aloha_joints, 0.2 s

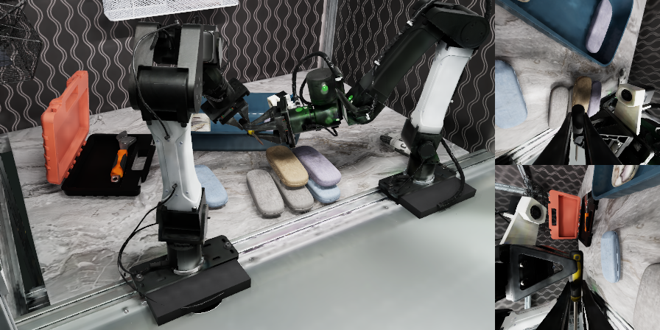R joints 65 83 26 42 7 85, 189 54 159, 51 82 -26, -4 -28 -96, 15. L joints -35 80 61 -46 26 -39, 222 62 165, 6 -57 -82, -5 -82 57, 17. Camera -608 517 667, 73 -41 -55, -48 -87 1
[-0.613, 1.392, 1.060, -0.796, 0.451, -0.679, 0.18, 1.138, 1.447, 0.456, 0.727, 0.120, 1.480, 0.15]

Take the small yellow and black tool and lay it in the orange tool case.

[-0.618, 1.389, 1.065, -0.798, 0.441, -0.685, 0.00, 1.136, 1.443, 0.455, 0.729, 0.116, 1.478, 0.47]
